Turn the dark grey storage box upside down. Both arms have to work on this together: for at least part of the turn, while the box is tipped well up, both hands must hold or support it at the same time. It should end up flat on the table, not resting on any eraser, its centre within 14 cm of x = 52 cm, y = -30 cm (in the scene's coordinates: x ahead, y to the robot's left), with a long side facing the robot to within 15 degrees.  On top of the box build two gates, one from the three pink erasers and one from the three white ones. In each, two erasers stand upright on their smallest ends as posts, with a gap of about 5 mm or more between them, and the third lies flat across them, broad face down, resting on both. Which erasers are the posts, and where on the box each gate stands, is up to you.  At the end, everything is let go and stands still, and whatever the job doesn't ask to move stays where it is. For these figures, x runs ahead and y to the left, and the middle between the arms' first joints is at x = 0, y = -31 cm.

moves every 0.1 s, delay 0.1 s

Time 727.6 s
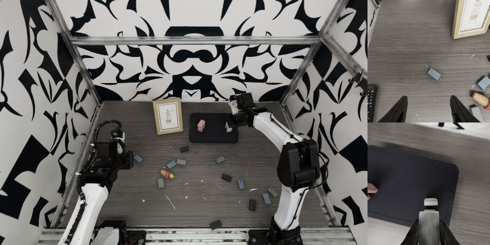C552 R560697400490584553599501517023 L439686351502571571600500497055

R499508504497499500490
R499508496
R498508496
R498511496
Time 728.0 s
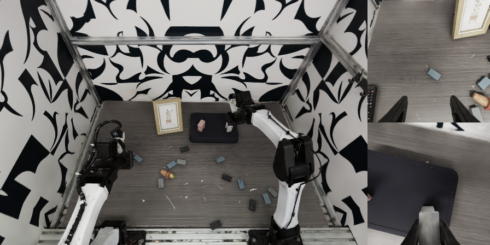C552 R560699402490585552599501517023 L439685351502571571600500497055

R498514496
R498516496
R498516496
R498515497
R498515497
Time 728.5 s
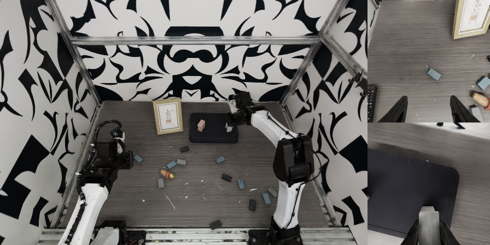C552 R560700402490585552599501517023 L439685351502571571600500497055

R498515496
R498514496
R498513496
R498511496
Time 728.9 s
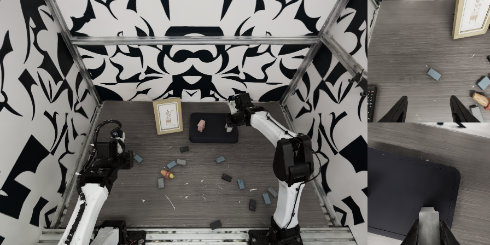C552 R560702402490585552599501517023 L439685351502571571600500497055

R498511496498500501533
R498511496498500501533
R498510495498500501522
R499507495
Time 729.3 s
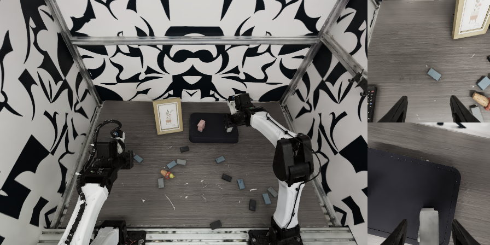C552 R561703402490585552599501517055 L439685351502571571600500497055

R499498495
R499489496
R501477490
R502464484
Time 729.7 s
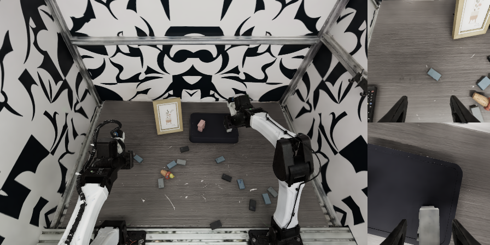C552 R561704401491586550599501517056 L439685351502571571600500497055

R506449470
R508432459
R509431456504500502500
R509443456
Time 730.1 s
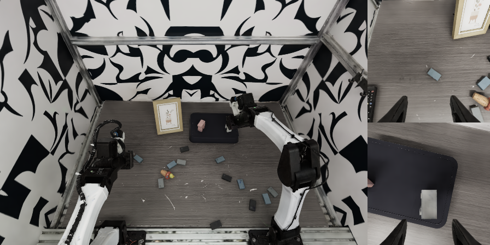C552 R562694394491586550599501517056 L439685351502571571600500497055

R506469468
R504490478496500500500
R503498486496500500500
R502498489
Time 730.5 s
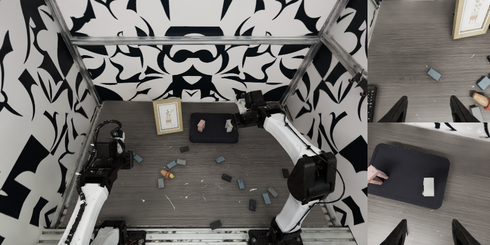C552 R564684387490585552599501517056 L439685351502571571600500497055

R501496491
R501496492
R501494493
R501493495
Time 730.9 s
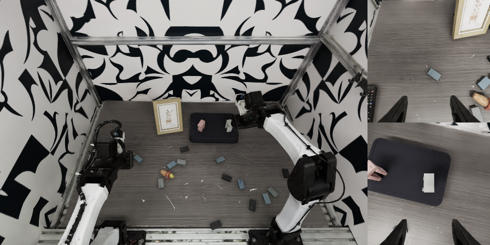C552 R564685385490586549599501517056 L439685351502571571600500497055

R500492497
R500493499
R500496500
hold
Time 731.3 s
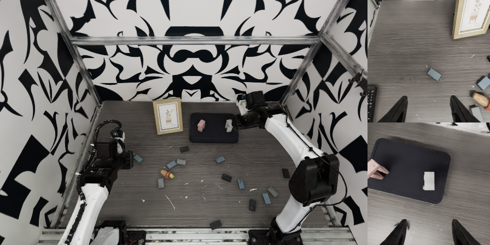C552 R564683384490586550599502517056 L439685351502571571600500497055

hold
hold
hold
hold
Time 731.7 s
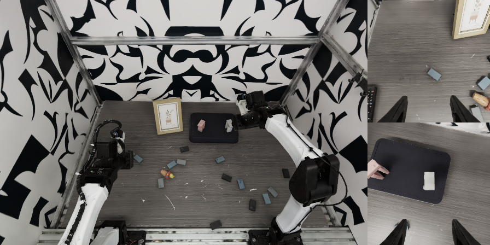C552 R564683384490586550599502517056 L439685351502571571600500497055

hold
hold
hold
hold
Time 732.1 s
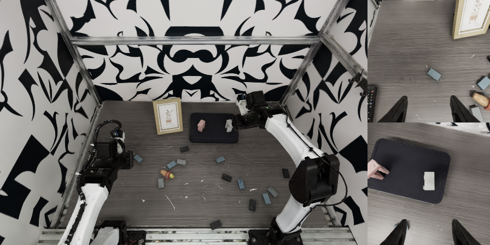C552 R564683384490586550599502517056 L439685351502571571600500497055

hold
hold
hold
hold
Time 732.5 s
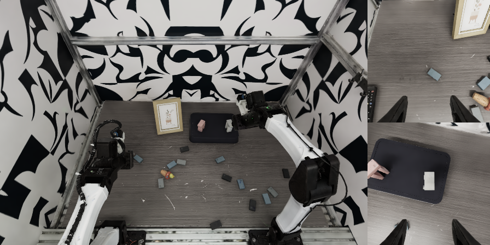C552 R564683384490586550599502517056 L439685351502571571600500497055

done
